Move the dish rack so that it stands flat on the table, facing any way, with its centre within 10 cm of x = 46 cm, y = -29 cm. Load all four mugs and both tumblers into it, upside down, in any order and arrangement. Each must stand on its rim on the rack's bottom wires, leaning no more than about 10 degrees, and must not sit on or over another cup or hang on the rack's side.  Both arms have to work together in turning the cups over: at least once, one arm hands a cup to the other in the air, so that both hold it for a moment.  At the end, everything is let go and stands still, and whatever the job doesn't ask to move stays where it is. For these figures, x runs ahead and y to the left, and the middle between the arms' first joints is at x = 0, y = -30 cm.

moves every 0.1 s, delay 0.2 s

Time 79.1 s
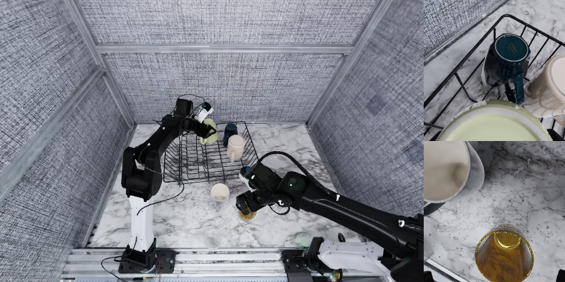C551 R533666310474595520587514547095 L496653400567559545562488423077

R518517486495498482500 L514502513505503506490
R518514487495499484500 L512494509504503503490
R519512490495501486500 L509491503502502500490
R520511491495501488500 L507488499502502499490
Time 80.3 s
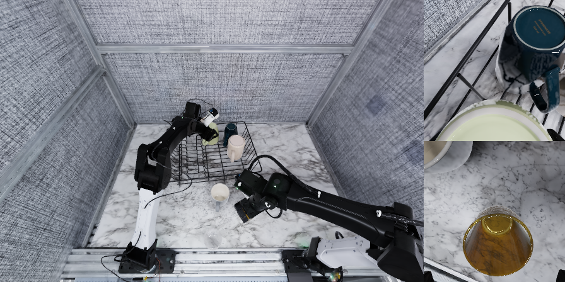C551 R536671306492599514586500551095 L499666405559567544561498421077

R501501499 L509490498501502497490
L509487499502502497490
L509486499502502496490
L509486498502502496490
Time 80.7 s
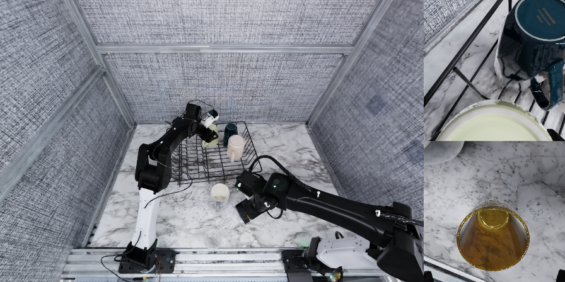C551 R537672305494599513587499550095 L499668405559568543562497421077

L509486498502502496490
L509486498502502496490
L508487498501502496490
L505488498501502497490
L503489499501501497490
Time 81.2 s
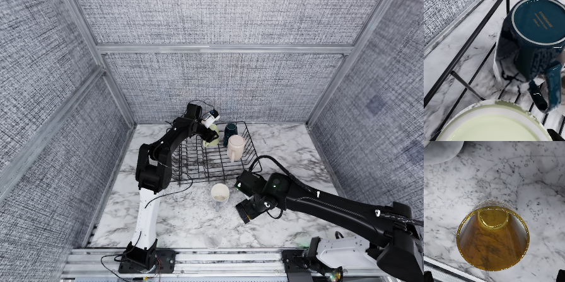C551 R537672305494599513587499550095 L500668404559568544561498421077

L501489500
L500490501
L500491501
L499491501
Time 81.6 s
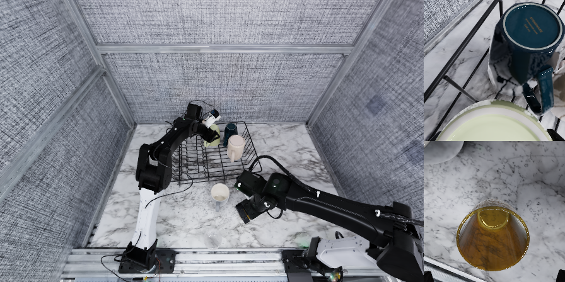C551 R537672305494599513587499550095 L501667404561567542560496420077

L499491501
L499492502
L499492501
L499492501
L499492501
L499493501
L499495502
L499498501
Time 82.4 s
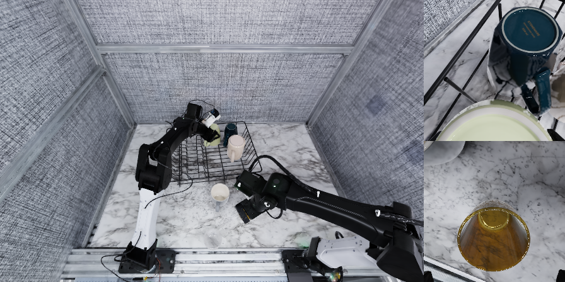C551 R537672305494599513587499550095 L501666404562566543560496420077

hold
hold
R495505506502500502500 L500514502499499501490
R489510512503500505500 L500528503
R488519512503500505500 L500534503498499501490
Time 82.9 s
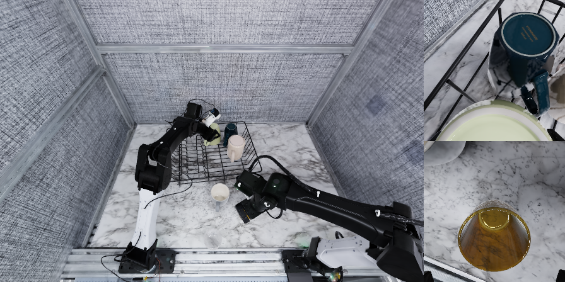C551 R537672305493599513587499550095 L501665404562566543560496420077

R492528510502500503500 L499542501496499502490
R499535506500499500500 L498544498494499502490
R502537504499499499500 L498546497494499503490
R504530502499499498500 L498549496493499503490
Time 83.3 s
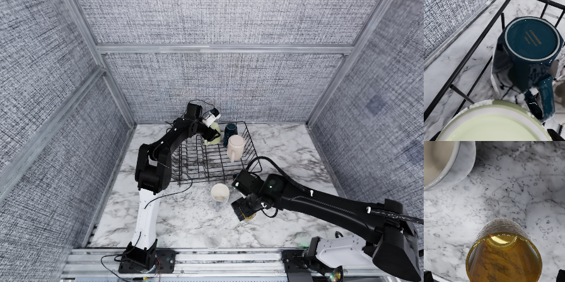C551 R533676308489598516587502550095 L502665405563563545560499420077

R505525500499499498500 L498549495492499503490
R507517497499499497500 L499538498494499502490
R509513494498499496500 L501528500496500502490
R510511494498499496460 L501529500496500502515
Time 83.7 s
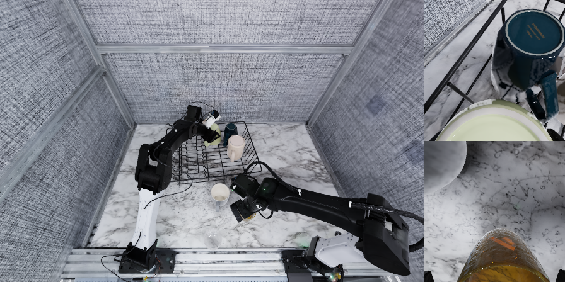C551 R532684309490598515587501549095 L502667405563563546560499420077

R510510494498499496460 L501530499495500502515
R510509494498499496460 L501530499495500502514
R510509494498499496460 L500534496493500503500
R510509494498499496460 L498538494491499503500
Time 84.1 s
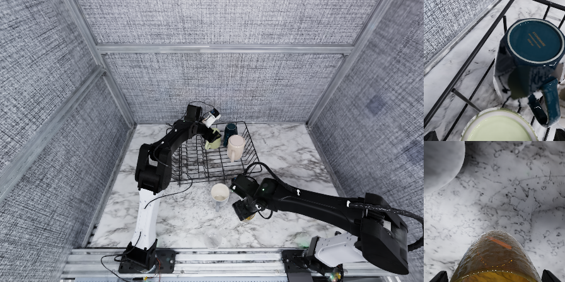C551 R533684309490598515587501549072 L502666407564561548560501420091

R510509494498499496460 L498540492490499504500
R510509494498499496490 L498540493490499504500
R509509494498499496490 L498539493490499504500
R510508494498499496490 L498536492490499504500
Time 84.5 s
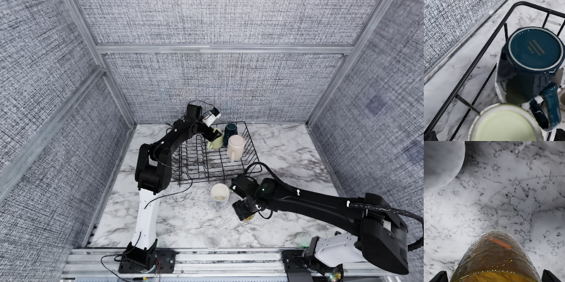C551 R533684309490598515587501549072 L502665407564560548559501420091

R511507494498499496490 L498525491492500503500
R507492497499499498490 L490507488493499502500
R504478499500499500490 L483495485494498502500
R503478499 L484492487495498501500
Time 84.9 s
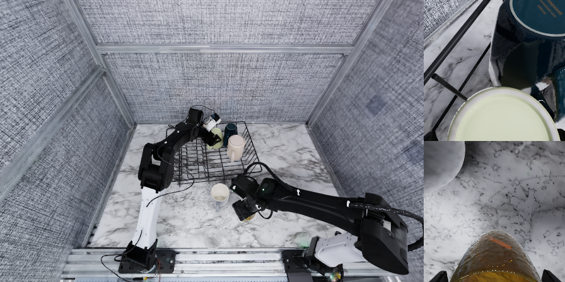C551 R533684309490598515587501550072 L502675405562566543559496420091

R497473504502499507490 L486474487497498499500
R492472509504499514490 L485452490500497496500
R490467513506500521490 L485440484497495489500
R489465515507500526490 L486435478493493484500
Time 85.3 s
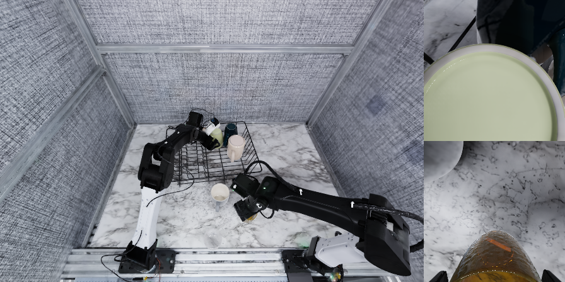C551 R534682308491599513587501550072 L500680400560571536560490421091

R491467514508499529490 L488439471489491480500
R491468513508498530490 L490446466486491478500
R490469513509498531490 L492450463484491477500
R488467513510497532490 L494449464484491476500
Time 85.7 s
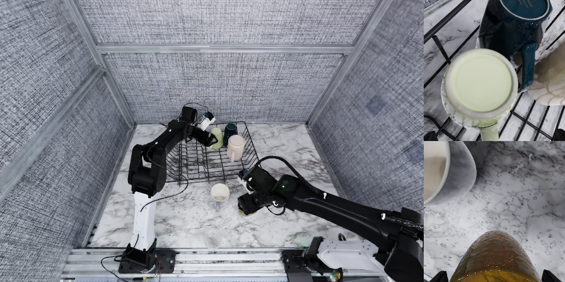C551 R534674312471594519586517548072 L496667395565567536564476427091

R487466514511497533490 L494448464484491475500
R486464514512496534490 L495448464485491475500
R485462515514496534490 L496449465486491475500
R484460515515495535490 L497449466487491475500
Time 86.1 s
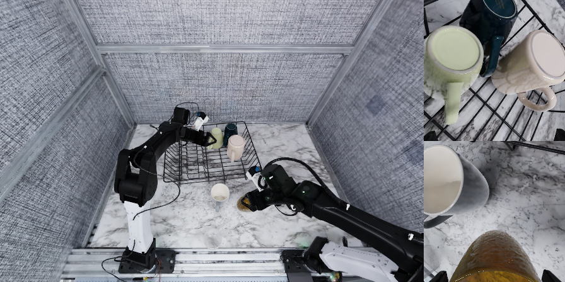C551 R535670315449582525581536546072 L494659384574560530565451442091

R483455517516495535490 L499450467487492475500
R483451519516496536490 L499451467487492475500
R482445522516496537490 L499452468487492475500
R482440523516496537490 L500454468487492475500
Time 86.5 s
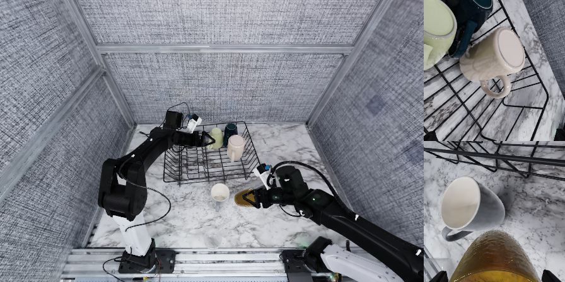C551 R535666318430565531570552549072 L493651373582550528558429460091

R481433525516496536490 L502455470489493477500
R481429527516497534490 L504456472490495478500
R483434522515497529490 L504460478494496481500
R484434522514498527490 L504462480495496482500
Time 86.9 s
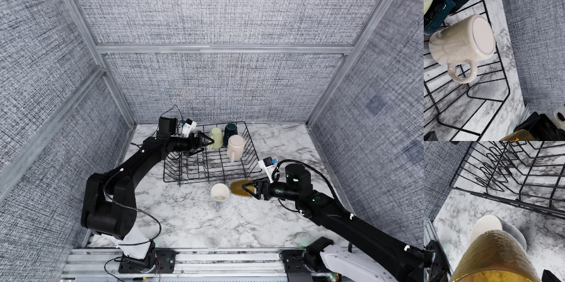C551 R532657326416540537555566551072 L493644363588539529545413480091

R485433524513498527490 L503465480494496482500
R486433525513499526490 L503465480495496483500
R484432528512499524490 L505464478495496483500
R484430527513499523490 L506464478495497483500
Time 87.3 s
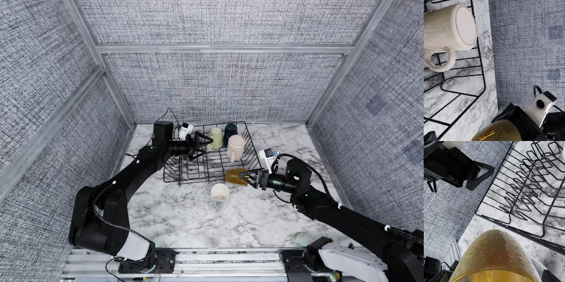C551 R528649333410522538541575552072 L493639357590529531532406495091

R485433524513499521490 L506466479496497484500
R490444515513498517490 L503471486499498488500
R491451511512498514490 L502476486499499489500
R492455509511498513490 L502479485499499490500
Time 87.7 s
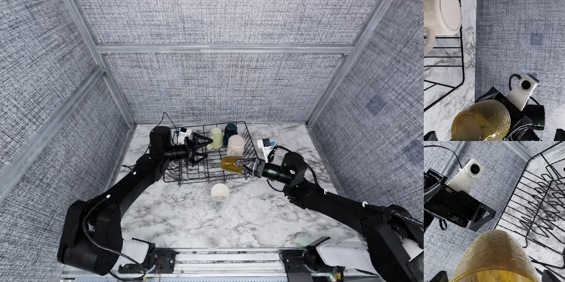C551 R523642342409509540530581551072 L495634351592520533519402507091

R491457509511498512490 L502482482498499491500
R493460508510499511490 L502481483499499492500
R494461505511499510490 L501481487502499493500
R496462502511499509490 L500483489502498494500
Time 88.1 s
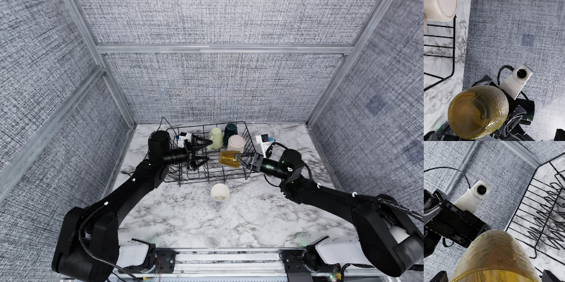C551 R521639345408503539525583550072 L496633347593516534512402515091

R497464501512499508490 L500485490502498494500
R498465500512499507490 L500485489501498494500
R498466500512499506490 L499485490502498494500
R498466500511499506490 L499485493503498496500
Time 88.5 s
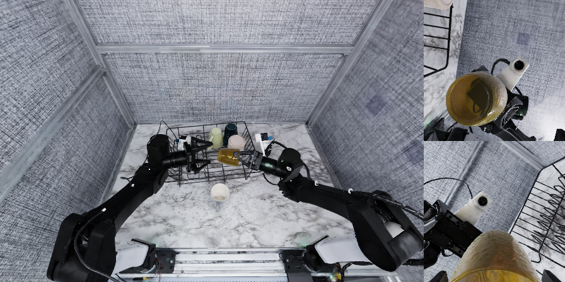C551 R521638347408501539522584550072 L496633344593513534507402520091

R498469499511500505490 L499485495505498497500
R499478498508500504490 L499485497506499498500
R500487497505500503490 L498486497506499498500
R501491498503500502490 L498486497506499499500
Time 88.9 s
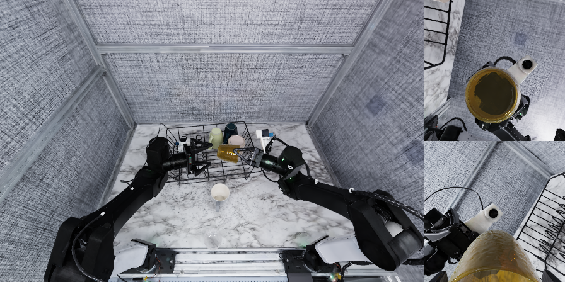C551 R520632347408496538519581556072 L496633343593512534504403523091

R501494498 L498487497506499499500
R501496499 L498488498506499499500
R501498499 L499493499504499499500
L499498500
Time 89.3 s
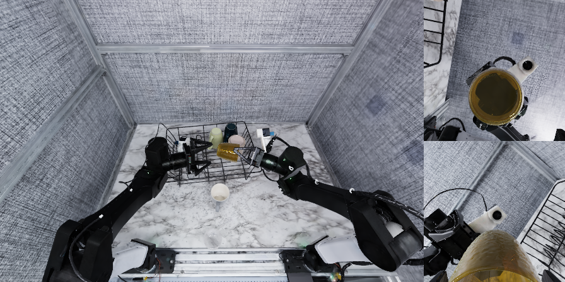C551 R520629347408492538517579559072 L496630342593510535503402521091

R500502501
R500502501
R500502501
R500502501
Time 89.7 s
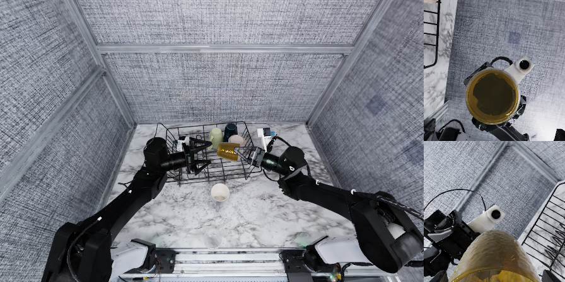C551 R520629346408492538517579559072 L496629342593508535502402518091

R500502501
R500502501
R500502501
R500502501
R500502501
R500502501
R500502501
R500502501
R500502501
R500502501
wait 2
L509497505502498500500
L518494510505496500500
L528493512505497499500
L533494516504498499500
L533495519503498499500
L532493519503499499500
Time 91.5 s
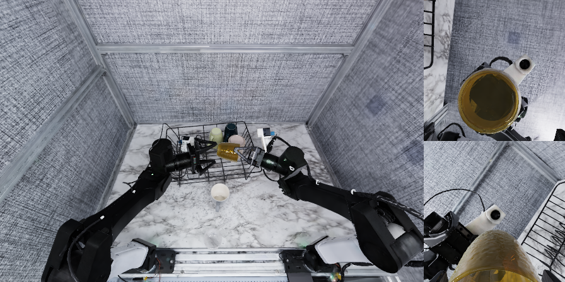C551 R520629346408492538517579559072 L502629342593508536502401516091

L525492516503499499500
L519493513
L512499508501499499500
L507506505499500500500
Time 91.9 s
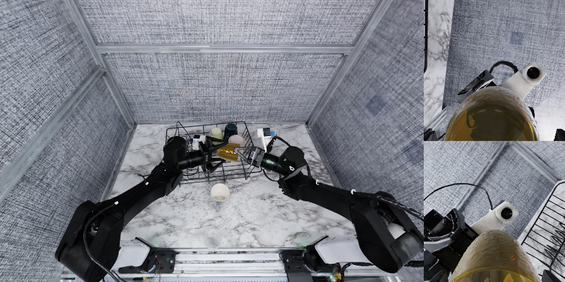C551 R520629346408492538517579559072 L511630345593509536503401517091

L505505504499500500460
L504504503499500500460
L504503503499500500460
L504502503499500500460
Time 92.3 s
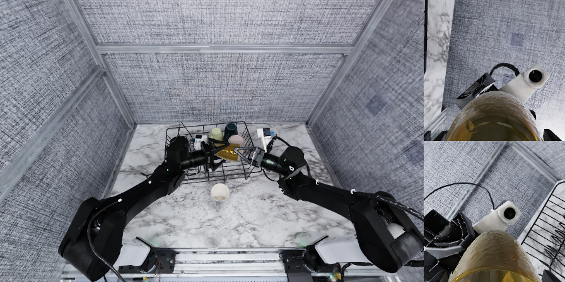C551 R520629346408492538517579559072 L512631346593509536503402517070

L504503503499501500460
L504503503500500500460
L504502503
L503501502
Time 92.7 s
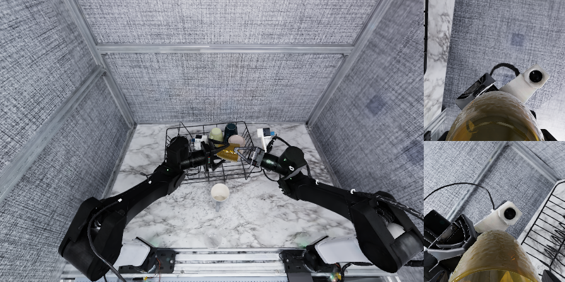C551 R520629347408492538517579558072 L512631346593509536503402517067

R499498497501499500523 L503494500503502500490
R499497496502498500523 L504487498505503499490
R511504493500499499521 L494487500506502500490
R523513489498500498500 L482485503507502500490
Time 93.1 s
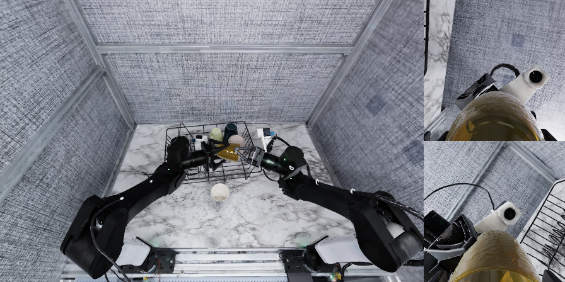C551 R520630347408493538518580558083 L513632346593509536503402518067

R526522487496502495500 L478493513508500506490
R525530487495505493500 L479502522508499512490
R508540484494507487500 L484509526508499518490
R498551483493509481500 L486519526506500522490
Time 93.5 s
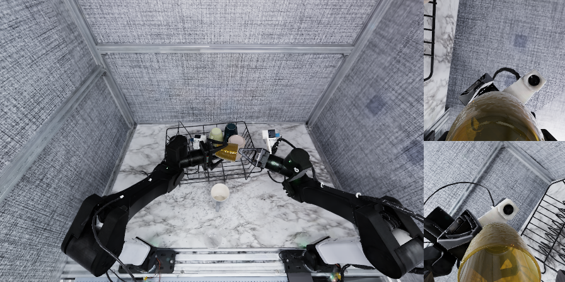C551 R525631346409494540520579557094 L510633349592511536505402517067

R495549486493509482500 L487521518504500520490
R494554485493510478500 L487521515504499522490
R496559484493512474500 L488518514505499524490
R499551486493510478500 L490510512505499519490
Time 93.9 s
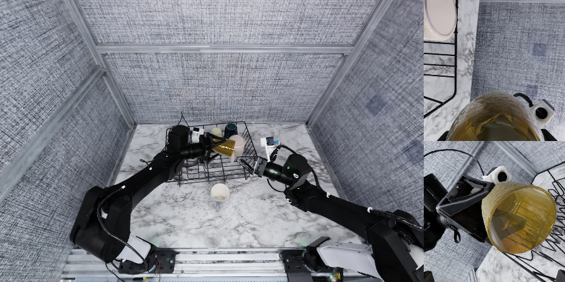C551 R524637341411505545532578554094 L508638356589526538523403512067

R501547485494510476500 L489508511505499521490
R503546486495512474500 L488509510505498523490
R501545482495512470500 L489508512505498526490
R502540482495512469500 L490508511506498527490
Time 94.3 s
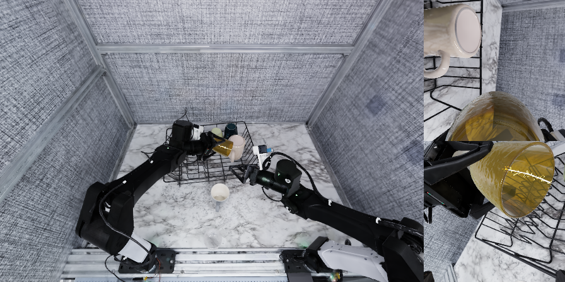C551 R520647336417522552550572548094 L506641361582541541541409509067

R507534487496514468500 L490510510505498528490
R511532489496515468500 L488512510505497529490
R512530488495516468500 L487512511505497529490
R513531488494517467500 L485511512505497530490
